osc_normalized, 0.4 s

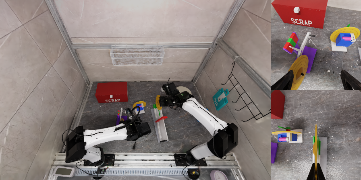R 342 -134 206, 46 21 -86, 14 -98 -16, 3. L 216 106 173, 76 20 -62, 26 -97 0, 87. Camera -116 60 901, 64 0 -77, 0 -100 0

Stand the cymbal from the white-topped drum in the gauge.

[0.007, 0.020, -0.094, 0.000, 0.000, 0.000, 0.99, 0.000, 0.000, 0.000, 0.000, 0.000, 0.000, -0.85]
